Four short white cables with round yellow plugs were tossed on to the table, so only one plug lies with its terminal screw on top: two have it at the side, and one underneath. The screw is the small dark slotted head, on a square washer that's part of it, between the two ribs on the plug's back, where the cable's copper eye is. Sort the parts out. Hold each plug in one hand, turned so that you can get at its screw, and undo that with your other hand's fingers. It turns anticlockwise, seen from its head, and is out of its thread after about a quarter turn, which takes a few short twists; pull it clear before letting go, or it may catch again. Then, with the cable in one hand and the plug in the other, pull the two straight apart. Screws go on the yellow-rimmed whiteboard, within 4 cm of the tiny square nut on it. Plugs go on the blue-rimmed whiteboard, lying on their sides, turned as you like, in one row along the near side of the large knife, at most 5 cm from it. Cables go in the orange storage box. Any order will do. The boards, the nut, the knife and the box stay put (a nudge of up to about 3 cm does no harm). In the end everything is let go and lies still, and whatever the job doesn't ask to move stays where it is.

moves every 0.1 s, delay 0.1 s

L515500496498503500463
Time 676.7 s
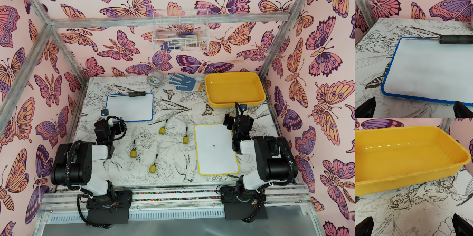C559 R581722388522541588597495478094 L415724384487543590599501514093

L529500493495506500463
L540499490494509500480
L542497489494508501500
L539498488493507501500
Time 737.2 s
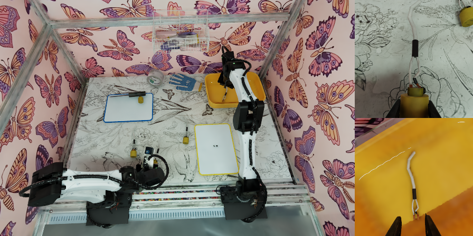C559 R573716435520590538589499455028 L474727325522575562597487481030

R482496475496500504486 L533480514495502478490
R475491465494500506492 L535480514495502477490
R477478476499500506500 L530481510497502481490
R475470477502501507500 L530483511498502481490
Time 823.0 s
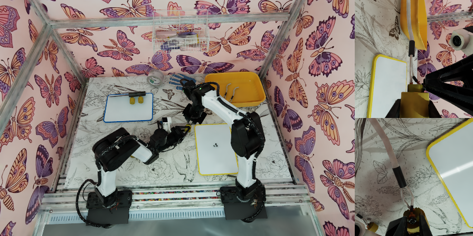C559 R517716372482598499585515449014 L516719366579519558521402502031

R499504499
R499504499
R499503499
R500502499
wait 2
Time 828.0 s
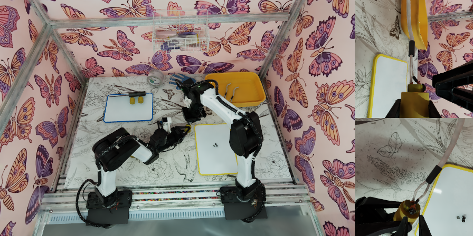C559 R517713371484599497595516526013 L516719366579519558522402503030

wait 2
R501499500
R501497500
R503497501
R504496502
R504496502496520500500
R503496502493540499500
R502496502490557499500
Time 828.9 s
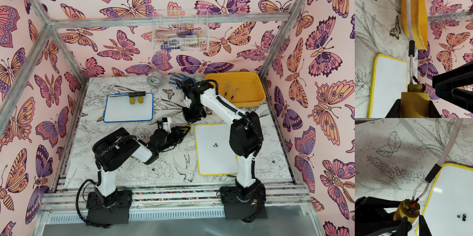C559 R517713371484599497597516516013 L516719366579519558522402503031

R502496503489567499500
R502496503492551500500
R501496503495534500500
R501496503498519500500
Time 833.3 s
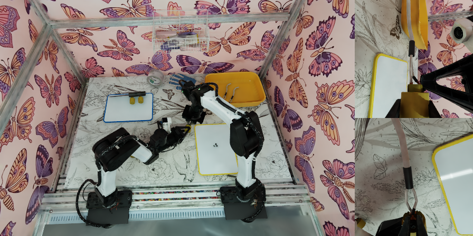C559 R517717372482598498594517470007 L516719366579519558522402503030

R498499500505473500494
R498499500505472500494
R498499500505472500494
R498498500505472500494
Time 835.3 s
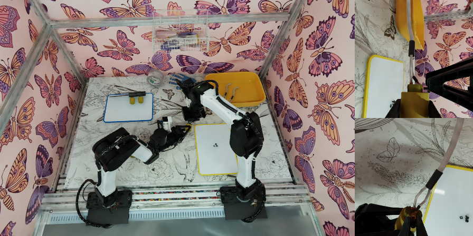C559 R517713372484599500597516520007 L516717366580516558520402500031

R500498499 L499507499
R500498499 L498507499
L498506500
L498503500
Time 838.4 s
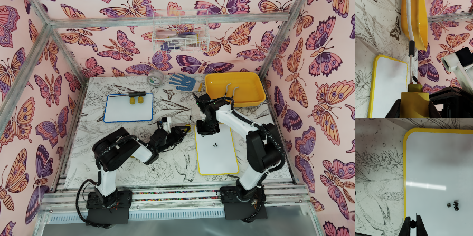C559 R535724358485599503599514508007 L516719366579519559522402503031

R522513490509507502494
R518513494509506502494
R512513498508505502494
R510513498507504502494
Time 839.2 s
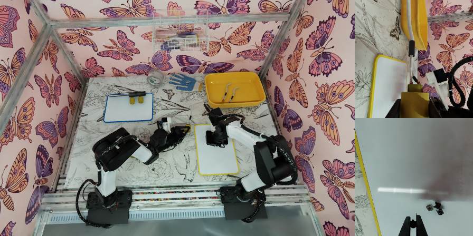C559 R544735352485598511599515501007 L516719366579519559522402503031

R501505502504501502494
R501505502503501501494
R501507501503501501494
R501507499
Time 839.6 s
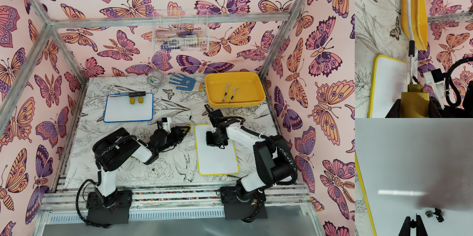C559 R545737353485598513599515500007 L516719366579519559522402503031

R501506498
R501504499
hold
R501502499
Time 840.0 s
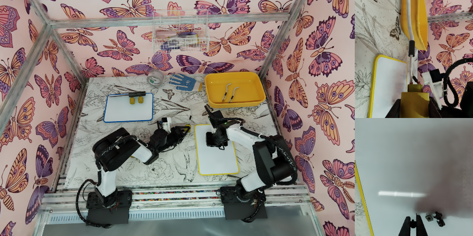C559 R545738353484598515599516501007 L516719366579519559522402503031

R501502498
R501502497
R501502497500501500514
R501501498500501500510
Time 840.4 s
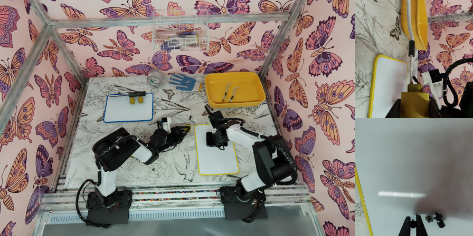C559 R545739353484598514599516500008 L516719366579519559522402503031

R500499500500501500507
R499498501
R499498501
R499498501
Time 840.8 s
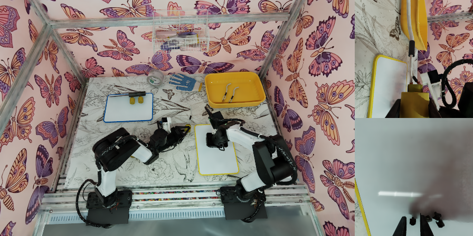C559 R545739352485598514599515499016 L516719366579519559521402502031

R499498501
R499498501
R499498501
R499498501
R500498501
R500498501
R500498501
R499498501
R499498501
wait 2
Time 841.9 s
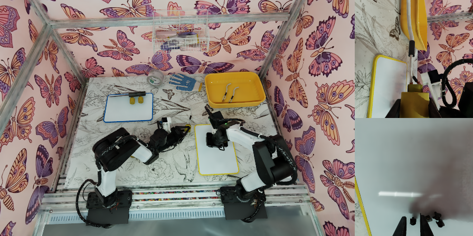C559 R545738353485598514599516499016 L516719366579519559521402502031

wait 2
R496485507501501500500
R492471513502502500500
R486466523503504500518
R482470526503505500518
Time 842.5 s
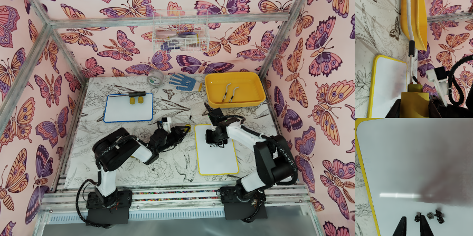C559 R543731358484597519599517498024 L516719366579519559521402502031

R484482521500506499510
R484492522498507498500
R483496524498507498500
R481494528499508498500
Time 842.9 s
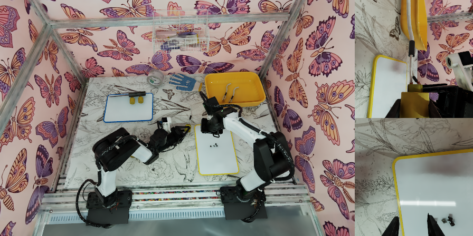C559 R536723368484596523598518494033 L516719366579519559521402502031

R487498520499506498500
R486498521500506498500
R485499522500507497500
R480496529500507498500
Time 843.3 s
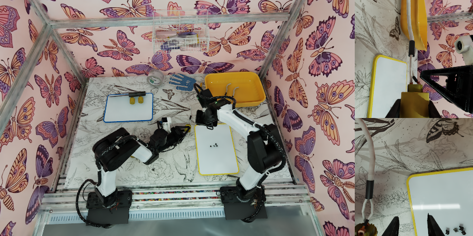C559 R531719376486595527598518488033 L516719366579519559521402502031

R486499521500506498500
R488504518500506498500
R490509515499505497500
R487511517499505497500
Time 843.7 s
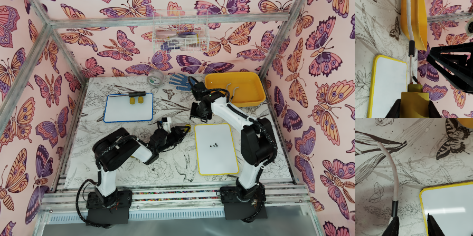C559 R526715384487594530597518484033 L516719366579519559521402502031

R488511515499504498500
R492515509499503498500
R494518505499502498500
R495520504
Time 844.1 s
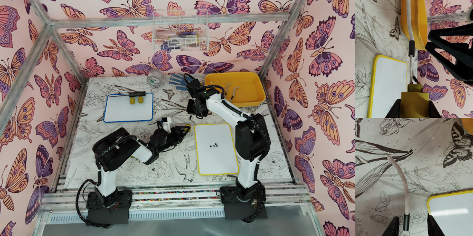C559 R523716388489594531596518481033 L516719366579519559521402502031

R494520505
R493520505
R493520505
R493520505
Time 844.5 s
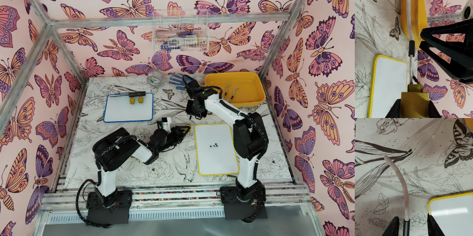C559 R522719389489594531596517480033 L516719366579519559521402502031

R494519504
R496517503
R497515502
R497514501
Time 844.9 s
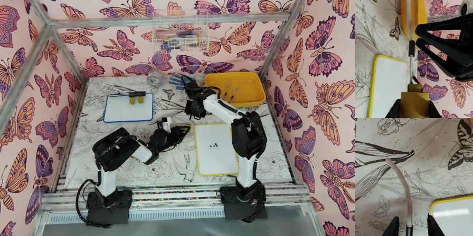C559 R521720389489594532596518480033 L516719366579519559521402502031

R498514501
R498513500
R500509499
R501505498
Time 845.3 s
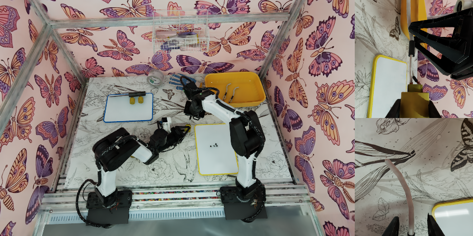C559 R520723390490594531597517480033 L516719366579519559521402502031

R501503498
R500502499500501500466
R500501499500501500466
R500500499500501500486
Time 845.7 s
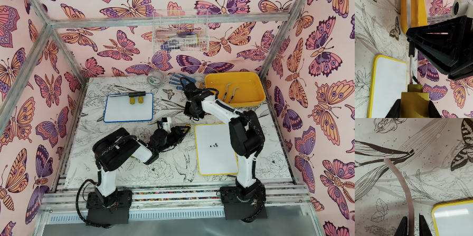C559 R520723390490594531596517480008 L516719366579519559522402503031

R501500499499500500493
R501500499499500500493
R501500499499500500493
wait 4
L500500495499501500490
L500499490497501501490
L499499486496501501490
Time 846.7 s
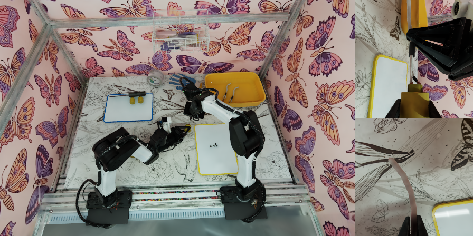C559 R520724390490595531596517479008 L516719366579519559522402503030

L498499482494501501490
R499499502 L497499479494500501490
R500498505 L497499478494501501490
R502497508504501499493 L498499478494501501490
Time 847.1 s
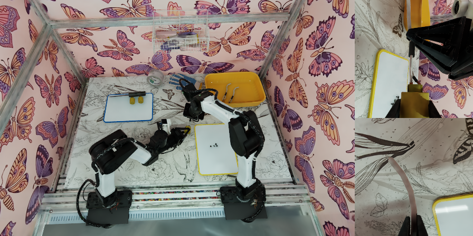C559 R519724386489596526597517480008 L515718363577523559523403507031

R504497511505502499493 L500499478494502501490
R505496513506502498493 L501500477495503501490
R507496514506503498493 L501500476495504500490
R506496514506503498493 L502500476495505500490
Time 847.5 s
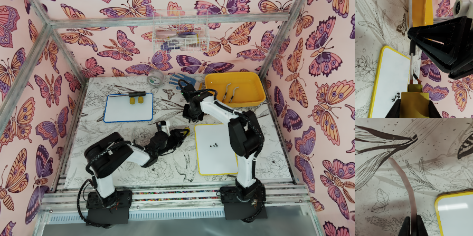C559 R518724386488596526597517481008 L514718361576526560524404511031

R506496513505502498493 L502501475495505500490
L501502481495503501490
R489502488496496502493 L497506488495502501490
R487503485495495503493 L496508492496501502490
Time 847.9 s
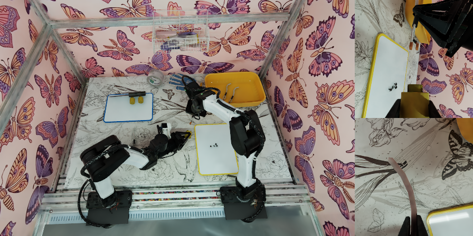C559 R524723393494593536596515476008 L516716356579525556523403512031

R488503486495496503493 L496509493496501502490
R492503488495497503493 L496508493497501502490
R496502491496498502493 L496507494497501502490
R499502493497499501493 L497505494
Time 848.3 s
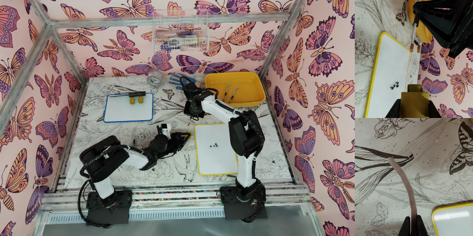C559 R520723391491594533596517479008 L515717355578528556524404513031

R500501496 L500502496
R501500498 L500501498
L501501498
hold
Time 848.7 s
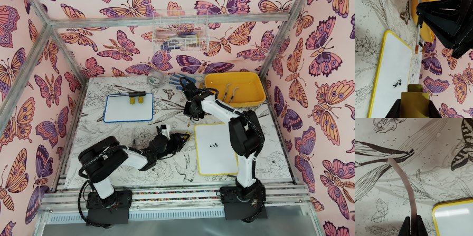C559 R520724390490595531596517479008 L515718354578529555525404515031

hold
hold
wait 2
R511494509501501499493 L487502509501499505490
R521488519501502498493 L475503517502498510490
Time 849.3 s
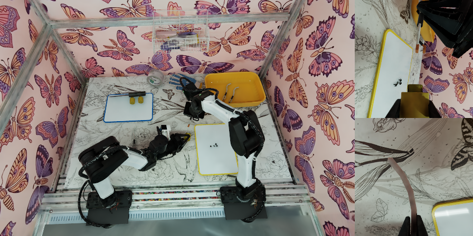C559 R520724389490595531597516480008 L515718354579529555525404515031

R526483525501503498493 L467504522503498513490
R533479531502504497493 L462506527503498516490
R536484528501504496493 L462511525503499519490
R537490523500503495493 L462513524502500520490
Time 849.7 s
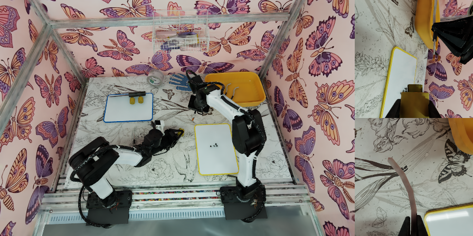C559 R529717398492594534596516476007 L504718361572537558536408514031

R540494522499504494493 L463510525503501520490
R542496524500504494493 L464506528504501520490
R542496525501504494493 L465504528504501519490
R543499526501504494493 L465504528504502519490
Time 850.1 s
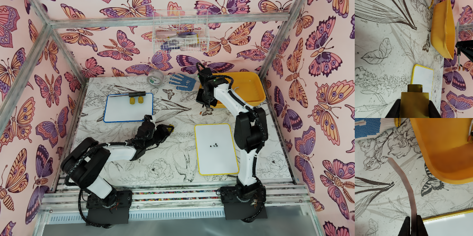C559 R540714405497594534595513472007 L491721369563548560552415514031

R543500527501504494493 L464504528504502519490
R544501528501504494493 L463503528504501519490
R545502527501505493493 L463502528504501519490
R545502527501505493493 L463502528504501520490
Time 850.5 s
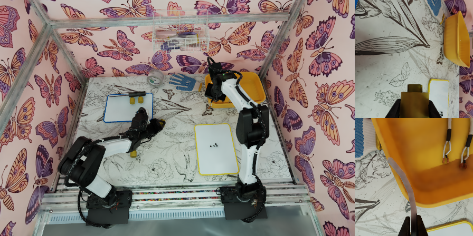C559 R553714413502593535594510468007 L480722377554557563565425512031

R544502527502505494493 L462503529503501520490
R544502527502504494493 L461504529503501520490
R545503527502504494493 L459507529502500521490
R545503527501505494493 L458510529501500521490
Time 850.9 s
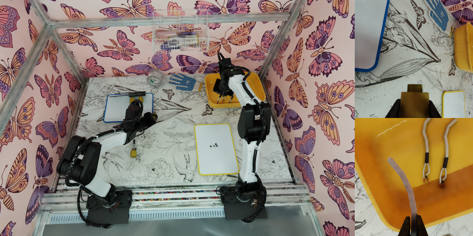C559 R565714421508593537593506464007 L469720386544561565576436509031

R545505527501505494493 L457511529501499521490
R545507526501505494493 L456509530501499522490
R544509523501505494493 L456508530502498522490
R541514521500504494493 L456508531502498522490
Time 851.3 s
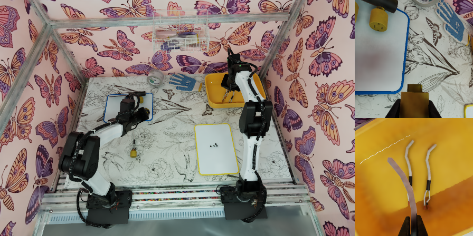C559 R577715429513591539592503460007 L457721394532567567586449509031

R537517520500504495493 L455509531502498522490
R533520519500504495493 L454509530501498521490
R527526516500503496493 L453510530501498521490
R521531513501502497493 L453510531502498521490
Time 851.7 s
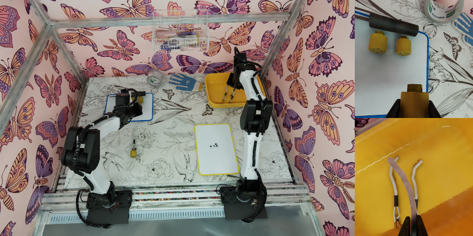C559 R586720434518591537590500457007 L446723403520569569593465509031

R518534514502502497493 L454511531502498521490
R515540514502502498493 L454514530502498521490
R514546514502502498493 L454515531502498521490
R513547512 L457513530503497520490
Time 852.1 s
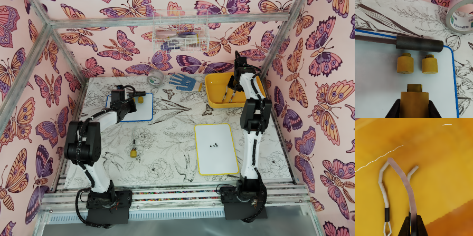C559 R589730436518591538590499457007 L434726410507571570598481510031

R512534509 L463515529503498517490
R510518509502502498493 L469514526504498514490
R510507508503502498493 L473514524504498511490
R510505507503502499493 L478510520504498509490
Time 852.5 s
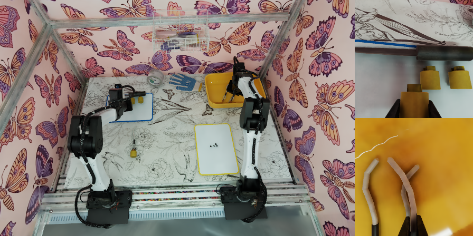C559 R589737437519591537590499457007 L426732415498571571599493510031

R509505506502502499493 L482509518503498507490
R509506505 L485507516503498505490
R508506503 L487508515503498504490
R506504502 L487510513503497504490
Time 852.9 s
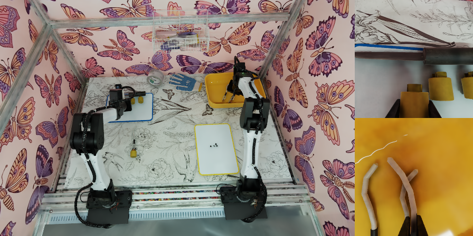C559 R591738438519591538590499456007 L425735418496570571600496509031

R503499503 L487511512502497504490
R500495503 L487511512502497503490
R499495503 L488510512502497503490
R499497502 L488507512502497503490
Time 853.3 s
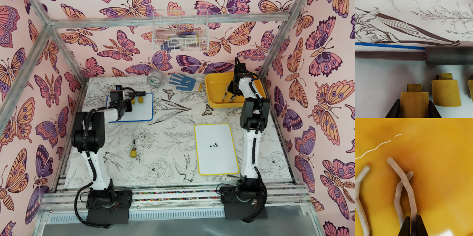C559 R592739438520590538590499456007 L424738418495570571600497509031

R499498501500500500521 L488504511503498503490
R499500500500500500521 L488502510503498503490
R499501499500500500517 L488502509502498503490
R499503497 L489503508501497502490
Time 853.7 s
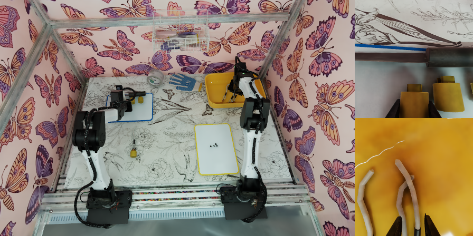C559 R592737439520590539590499456027 L424738419495569572600498509031

R499503497 L489504507501497502490
R499503497 L490503506501498502490
R499502497 L493502504
R499500498 L497499503
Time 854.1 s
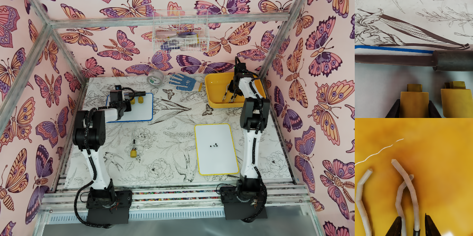C559 R592738439520590539590499456028 L421739421492569572599499511031

L500499502
R499498500
R500496501 L501500500500500500518
R500496501 L501501500500500500518
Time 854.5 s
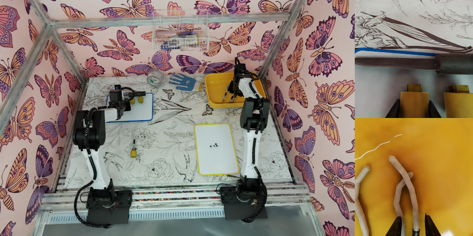C559 R592739438520590538590499456028 L421739421492568573599500511031

R500496500 L501501500500500500517
R500496500
R500496500 L501501499
R500496500
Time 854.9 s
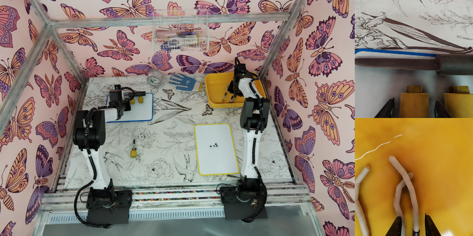C559 R592739439520590538590499456028 L421739421492568573599500512048

R500496500
R500496500
R500496500
R500496500
R500497500
R500497500
R500498500
hold
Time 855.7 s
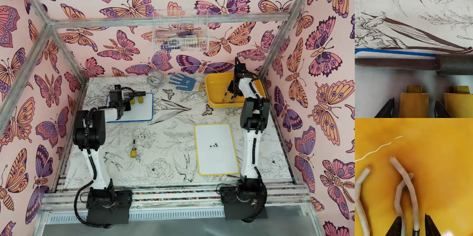C559 R592739439520590539590499456028 L421739421492568573599500512048

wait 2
R497478496 L501489494
R495456492 L501477489
R490441488 L498466484
R484432488502499500500 L494455481
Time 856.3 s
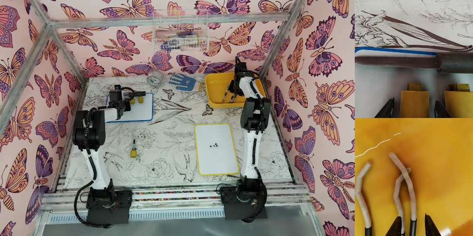C559 R592731436520591537590498456028 L421737420492569572599500512048

R473449483502498501516 L488453480
R464472477500497502516 L483461478
R465494476498497502509 L481475477
R465507477497498502500 L487489481496501499500
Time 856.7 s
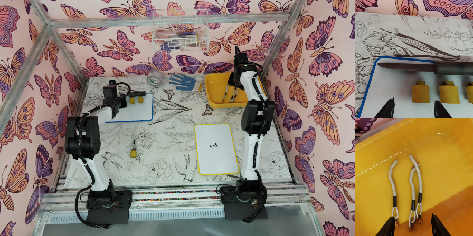C559 R582715430518590541591500459043 L416723416489566574599500514048

R465508481499498502500 L497496486496502499500
R463505482501498502500 L503499490497503499500
R472500490503499501500 L503497492499503499500
R472496492505499502500 L503495493
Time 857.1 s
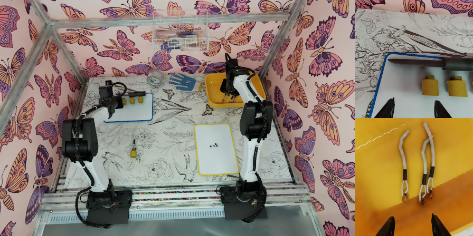C559 R571718421515591537593499463043 L415723414489568573599501514048

R471497491505499502500 L503495494
R466500484503499502500 L502494496
R471500490503499502500 L501493498
R469500491503499502500 L500497499
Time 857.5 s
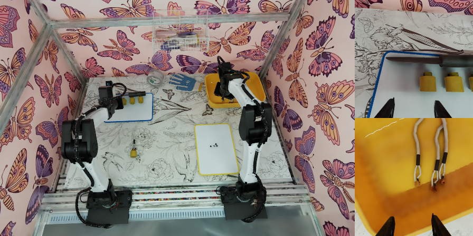C559 R562717416513591540594501466043 L416722413491568573599500512048

R470501489503499502500
R466502483503499502500 L499502499
R472501488 L499502499
R470500489503499502500
